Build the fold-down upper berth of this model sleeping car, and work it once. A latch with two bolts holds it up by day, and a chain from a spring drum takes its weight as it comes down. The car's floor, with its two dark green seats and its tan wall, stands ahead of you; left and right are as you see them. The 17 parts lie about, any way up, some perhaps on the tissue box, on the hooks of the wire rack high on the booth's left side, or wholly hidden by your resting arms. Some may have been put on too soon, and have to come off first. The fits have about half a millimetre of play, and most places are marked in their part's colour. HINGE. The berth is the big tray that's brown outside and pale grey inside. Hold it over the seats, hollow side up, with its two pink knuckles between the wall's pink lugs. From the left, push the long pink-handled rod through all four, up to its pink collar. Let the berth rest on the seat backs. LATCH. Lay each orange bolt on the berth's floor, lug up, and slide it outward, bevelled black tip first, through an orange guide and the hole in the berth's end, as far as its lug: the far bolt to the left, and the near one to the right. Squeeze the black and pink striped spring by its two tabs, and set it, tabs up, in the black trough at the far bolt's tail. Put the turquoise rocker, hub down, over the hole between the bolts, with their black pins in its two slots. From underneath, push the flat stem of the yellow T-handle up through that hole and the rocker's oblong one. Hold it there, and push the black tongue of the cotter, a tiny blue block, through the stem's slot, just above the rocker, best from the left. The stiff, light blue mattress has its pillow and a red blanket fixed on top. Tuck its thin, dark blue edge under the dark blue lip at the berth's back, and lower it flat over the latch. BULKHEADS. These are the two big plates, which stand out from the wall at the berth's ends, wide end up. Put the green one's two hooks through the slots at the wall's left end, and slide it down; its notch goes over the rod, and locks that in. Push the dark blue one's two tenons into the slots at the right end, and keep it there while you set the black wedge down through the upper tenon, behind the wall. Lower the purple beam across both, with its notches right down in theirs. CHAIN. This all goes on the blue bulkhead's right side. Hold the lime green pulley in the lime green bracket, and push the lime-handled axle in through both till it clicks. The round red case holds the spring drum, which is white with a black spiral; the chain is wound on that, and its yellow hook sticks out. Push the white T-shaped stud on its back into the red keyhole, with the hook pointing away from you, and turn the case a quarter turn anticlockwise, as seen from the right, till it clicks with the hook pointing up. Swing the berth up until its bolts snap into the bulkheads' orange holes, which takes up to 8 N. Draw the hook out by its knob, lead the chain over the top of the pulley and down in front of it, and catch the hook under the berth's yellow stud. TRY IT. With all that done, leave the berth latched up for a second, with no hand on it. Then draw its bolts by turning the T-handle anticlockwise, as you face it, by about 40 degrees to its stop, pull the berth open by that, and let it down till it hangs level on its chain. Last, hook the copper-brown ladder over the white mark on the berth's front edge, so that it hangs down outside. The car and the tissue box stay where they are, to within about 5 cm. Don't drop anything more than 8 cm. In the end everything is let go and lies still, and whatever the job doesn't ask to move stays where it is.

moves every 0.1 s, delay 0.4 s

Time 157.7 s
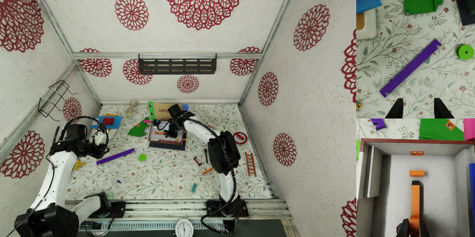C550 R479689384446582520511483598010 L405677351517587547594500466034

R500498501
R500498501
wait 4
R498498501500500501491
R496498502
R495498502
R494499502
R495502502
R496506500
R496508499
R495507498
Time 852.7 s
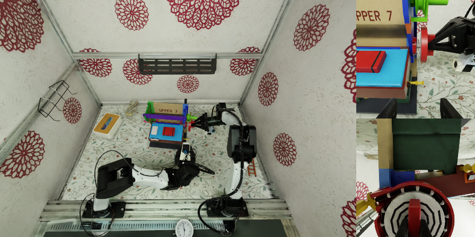C550 R521681395407535509490499400011 L510680357509513599600500491047

hold
hold
hold
hold
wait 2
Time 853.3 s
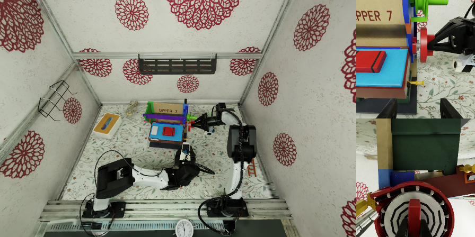C550 R520681395407535508490498400011 L510680357509513599600500491047

hold
R500498500502500500490
R500498500503500500490
R500498500504500500490
R499498501504501499490
R499497501503501499490
R499498501
R499497501500500499490
R499497501499500499490
R498497501498500500490
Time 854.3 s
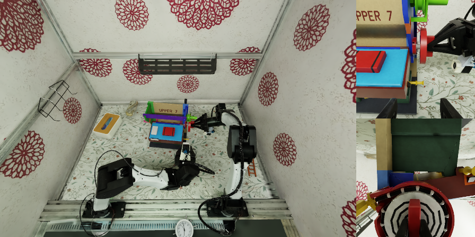C550 R520681395407535509490500400011 L510680357509513599600500491047

R498496501497500500490
R498496502497500500490
R498497503
R498498503
R499499502
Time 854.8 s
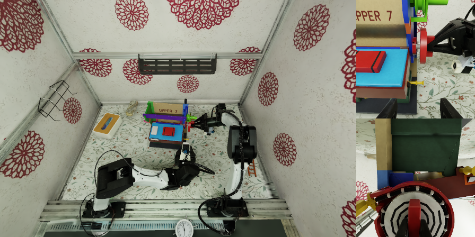C550 R520681395407535509490499401011 L510680357509513599600500491047

R499499502501500500490
R499499502502500500490
R499499501
hold
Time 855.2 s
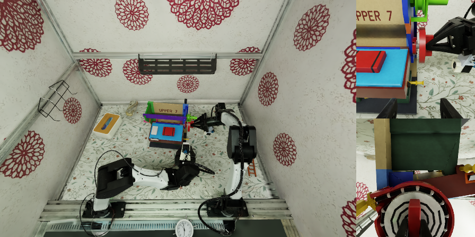C550 R519681395407536509490498401011 L510680357509513599600500491047

hold
hold
hold
hold
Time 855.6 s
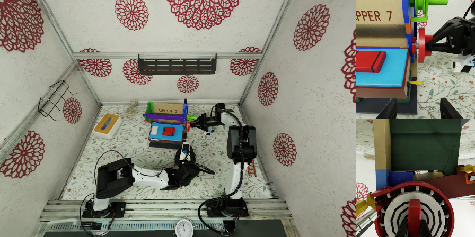C550 R519681395407536509490498401011 L510680357509513599600500491047

hold
hold
hold
hold
hold
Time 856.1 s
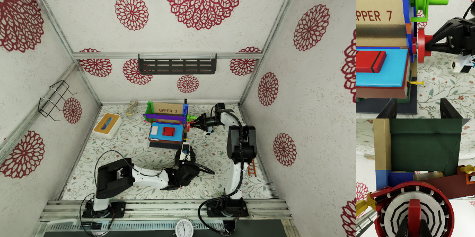C550 R519681395407536509490498401011 L510680357509513599600500491047

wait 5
R500499500
R499499500
R498499500
R498499500
R498499501
R497499501
R496499501
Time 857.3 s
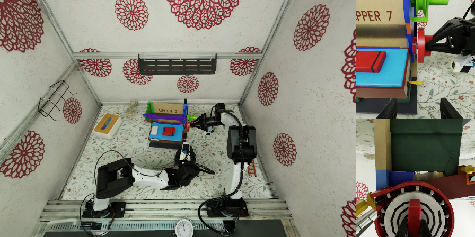C550 R519681395407535509490499401011 L510680357509513599600500491047

R496499501
R497499501
R498499501
R498499500
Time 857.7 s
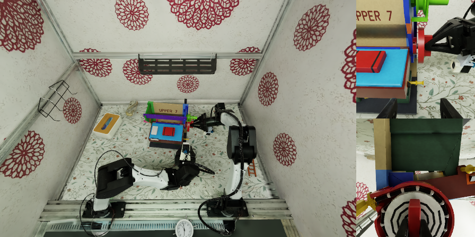C550 R519681395407536509489498401011 L510680357509513599600500491047

R498499500
R498499501
R498499501
hold
hold
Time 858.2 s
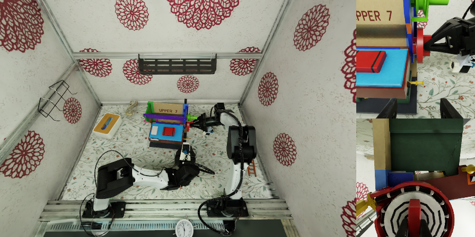C550 R518681395407536509489498401011 L510680357509513599600500491047

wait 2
R500499501505500500490
R500499501508500499490
R501499501512500499490
R501499501514500499490
R500499502515500499490
R500499502519499498490
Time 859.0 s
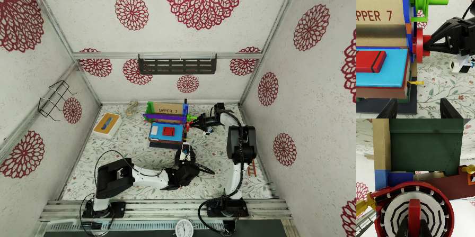C550 R518681395407536510489500401011 L510680357509513599600500491047

R500499502522498497490
R500499502525497496490
R500499503528496496490
R500499504531496495490
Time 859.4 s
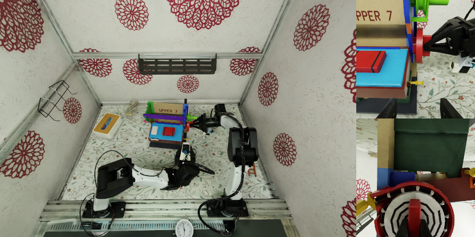C550 R518681395407535514486504401011 L510680357509513599600500491047

R500500505533495494490
R500500507535495494490
R501501508533495493490
R500502509531495493490
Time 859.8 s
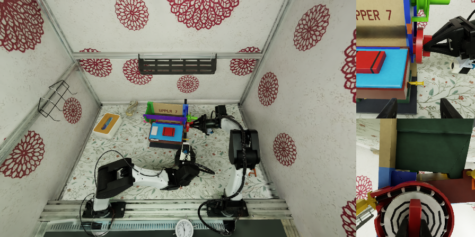C550 R518681394408534518484509402011 L510680357509513599600500491047

R501502510529495493490
R501502510528495493490
R501502510528495493490
R501502510528495493490
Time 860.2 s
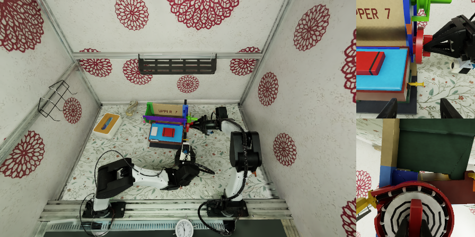C550 R518680393407532520484515402012 L510680357509513599600500491047

R501502510528495493490
R501502510528495493490
R501502510528495493490
R501502510525495493490
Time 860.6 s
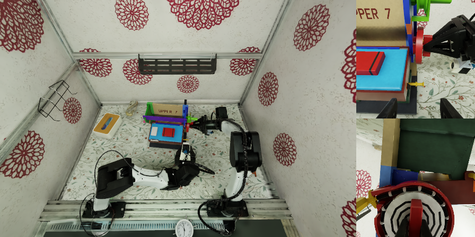C550 R518680393407532520484515402012 L510680357509513599600500491047

R501502509522495494490
R501502509519495494490
R500501509516495494490
R501502509513495495490
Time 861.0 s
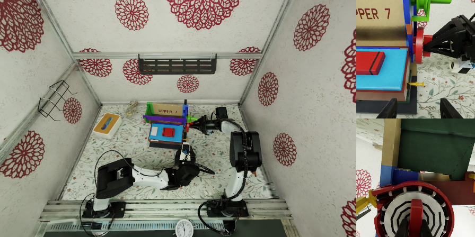C550 R518680393407532520484516403012 L510680357509513599600500491047

R501502509511495496490
R502501508509495497490
R501501506508495498490
R501500503505494499490
R501499503503495500490
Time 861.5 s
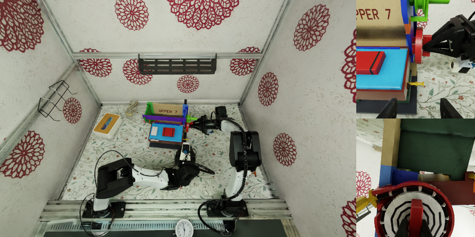C550 R518680394408534520484514402012 L510680357509513599600500491047

R501499503500495501490
R501500502498496502490
R501500502497496502490
R501500502496496503490
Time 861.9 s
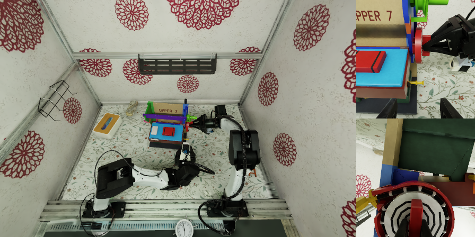C550 R518681395409537519485513402012 L510680357509513599600500491047

R501500502495497503490
R501500502493497504490
R501500502492498504490
R501500502490498505490
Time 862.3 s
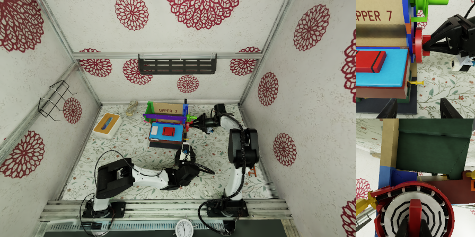C550 R518681395409538516486508401011 L510680357509513599600500491047

R501500501493498504490
R501500501496499504490
R500500501497499504490
R500500501497499504490
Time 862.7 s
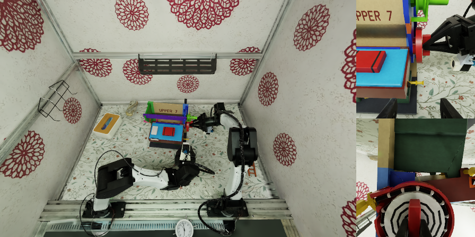C550 R518681395409539512488503401011 L510680357509513599600500491047

R500500501497499504490
R501500501497499504490
R500500501497499504490
R500500501498499504490
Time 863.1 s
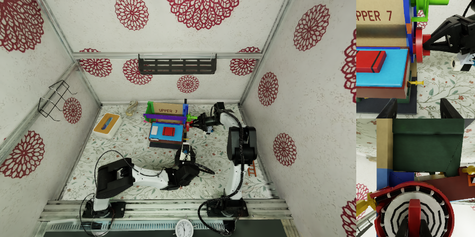C550 R518681395409539511488501401011 L510680357509513599600500491047

hold
hold
hold
hold
hold
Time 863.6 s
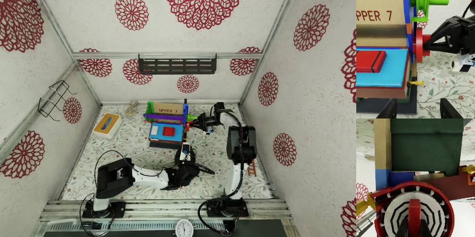C550 R518681395408537510489499401011 L510680357509513599600500491047

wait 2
R499499500
R499499500500500500490
R498499499
R498499499502500499490
R498499499
R498500499503500499490
R498500499504500499490
R498500499506500499490
R499499500508500499490
R499499500510500498490
R499499500511501497490
R500499500513501496490
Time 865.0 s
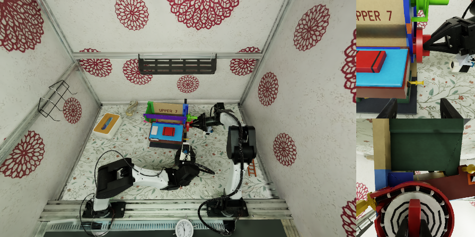C550 R518681395407536509490499401011 L510680357509513599600500491047

R500499500513501496490
R500498501511501496490
R500498500508501496490
R500498500507501496490
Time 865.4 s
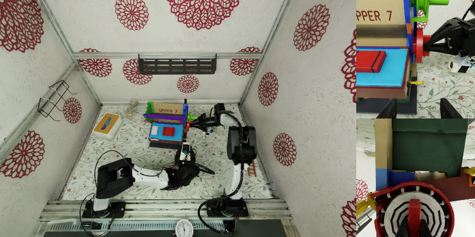C550 R518681395407534511490503401011 L510680357509513599600500491047

R500498500506501496490
R500498500506501496490
R500498500506501496490
R500498500506501496490
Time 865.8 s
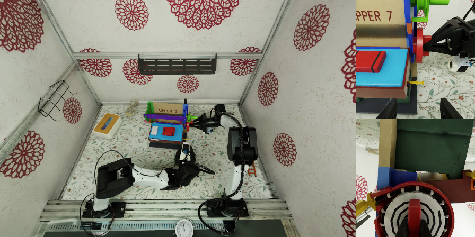C550 R518681395407533512490508401011 L510680357509513599600500491047

R500498500506501496490
R500498500508501496490
R500498499509501496490
R500498499511501495490
R500498498511501495490
R500498499512501495490
R500498498512501495490
R500498499511501495490
R500498499511501495490
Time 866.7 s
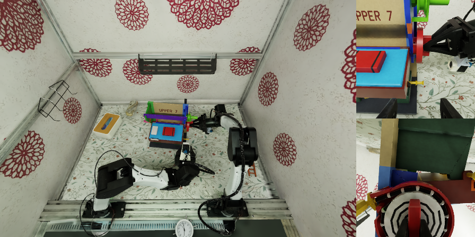C550 R518681395407533514489510401011 L510680357509513599600500491047

R500498499510501495490
R500498499509501495490
R500498499508501496490
R500498499507500496490
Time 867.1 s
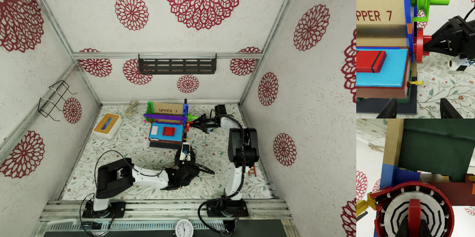C550 R518681395407533516489516402011 L510680357509513599600500491047

R500498499507501496490
R500498499506501496490
R500499499503501497490
hold
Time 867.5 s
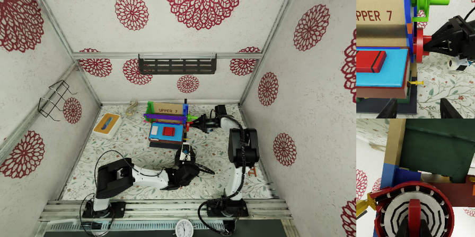C550 R518681395407533516489518402011 L510680357509513599600500491047

hold
hold
R500499500503500500490
R500499500507500499490
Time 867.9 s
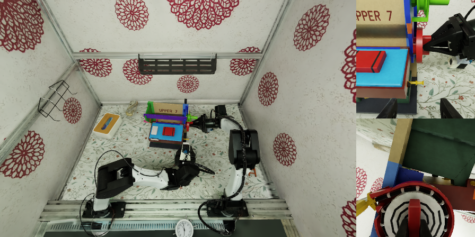C550 R518681395408535519489524404011 L510680357509513599600500491047

R500499500510500499490
R501499500512500499490
R500499501513500499490
R500499501513500499490
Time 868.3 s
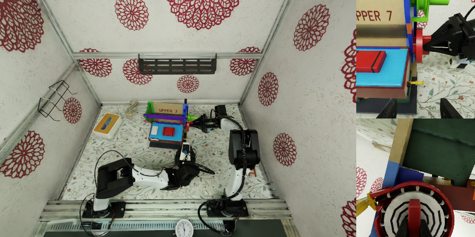C550 R518681395408535519489526404011 L510680357509513599600500491047

R500499501513499499490
R500499501513499499490
R500499501513499499490
R500499501514500499490
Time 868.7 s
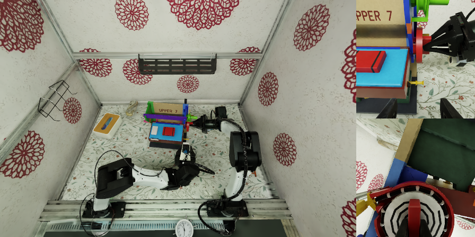C550 R518681395409534524490537408011 L510680357509513599600500491047

R500499501514500499490
R500499501514499499490
R500499501514499499490
R500499501514499499490
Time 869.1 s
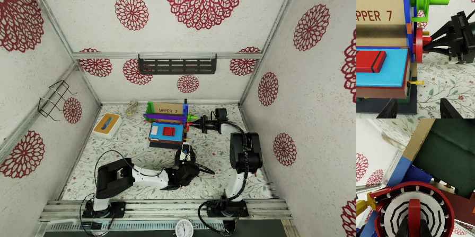C550 R518681395409532527490548413011 L510680357509513599600500491047

R500499501514499499490
R500499501514500499490
R500498501514500499490
R500498501515500499490
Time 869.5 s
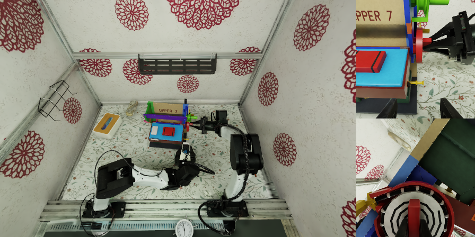C550 R518681395410529531491559420011 L510680357509513599600500491047

R500498501515499499490
R500499501515499499490
R500498501515499499490
R500498501515499499490
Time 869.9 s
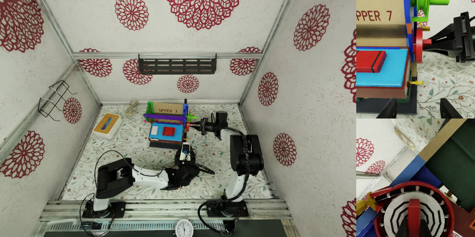C550 R518681395410526535492569428011 L510680357509513599600500491047

R500498501515499499490
R500498501515499499490
R500498501516499500490
R500498501516499500490
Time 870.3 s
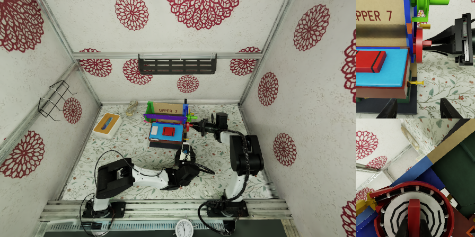C550 R518681395410523538493578437011 L510680357509513599600500491047

R500498501516498500490
R501498502517498499490
R501498502517497499490
R501498501518498499490
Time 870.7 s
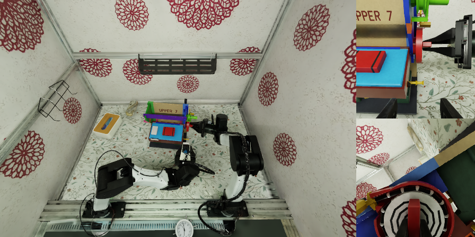C550 R518681395411520541494584447011 L510680357509513599600500491047

R501498501518498500490
R500498501518498500490
R500498501514498500490
R500498501510498500490
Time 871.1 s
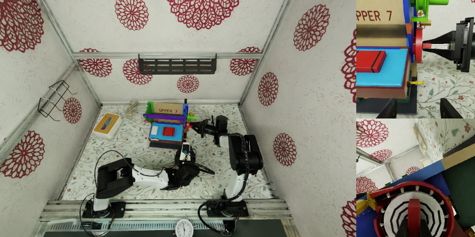C550 R518681395411516543495590457011 L510680357509513599600500491047

R500498501507498500490
R500498501506498500490
R500498501506498500490
R500498501505498501490
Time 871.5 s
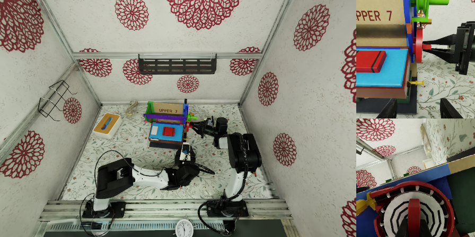C550 R518681395411512545496595468011 L510680357509513599600500491047

R500498501505498501490
R501498501503499501490
R501498501
R501498501
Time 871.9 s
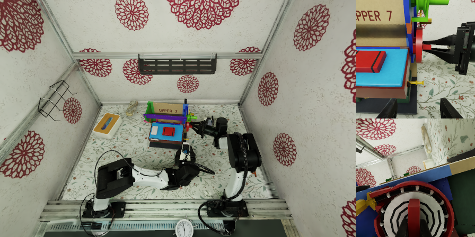C550 R518681395411511545497595470011 L510680357509513599600500491047

hold
hold
hold
hold
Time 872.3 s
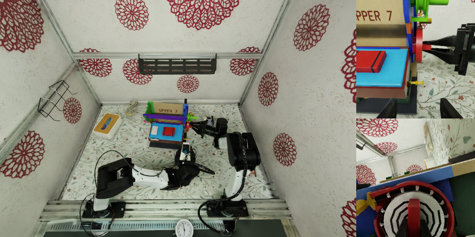C550 R518681395411509544497596473011 L510680357509513599600500491047

hold
R500498500504500500490
R500498500508500499490
R500498500512500499490
R500498500514500498490
R501498500516500498490
R500498500517501498490
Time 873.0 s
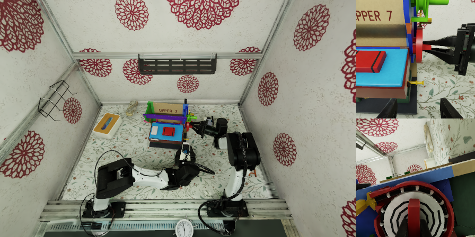C550 R518681395411509544497596474011 L510680357509513599600500491047

R500497500518501498490
R500497500518501497490
R500497500518501497490
R500497500518501497490
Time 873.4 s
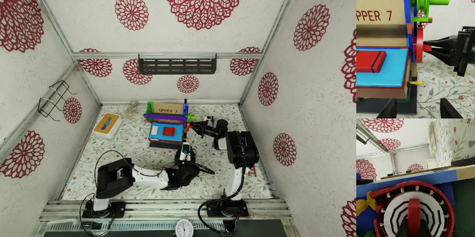C550 R518681395410505544497599484011 L510680357509513599600500491047

R500497500514502498490
R500497500510502498490
R500497500507502499490
R500497500507502499490
